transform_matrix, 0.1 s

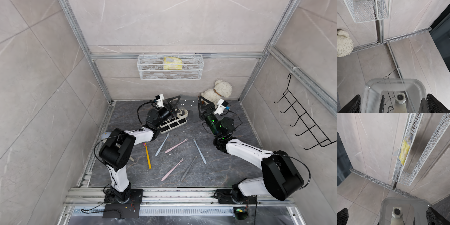R 388 -111 350, 85 43 31, 40 -12 -91, 94. L 422 3 323, 60 -73 32, -34 12 93, 73. Camera -135 56 877, 65 1 -76, 0 -100 -1
right matrix: 0.357 0.398 0.845 0.388 -0.892 -0.124 0.435 -0.111 0.278 -0.909 0.311 0.350; gripper: 0.094
left matrix: 0.720 -0.345 0.602 0.422 0.670 0.118 -0.733 0.003 0.182 0.931 0.316 0.323; gripper: 0.073

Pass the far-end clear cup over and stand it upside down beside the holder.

right matrix: 0.376 0.386 0.842 0.385 -0.883 -0.127 0.452 -0.112 0.281 -0.914 0.294 0.342; gripper: 0.095
left matrix: 0.742 -0.341 0.577 0.416 0.643 0.121 -0.756 -0.003 0.188 0.932 0.309 0.322; gripper: 0.033
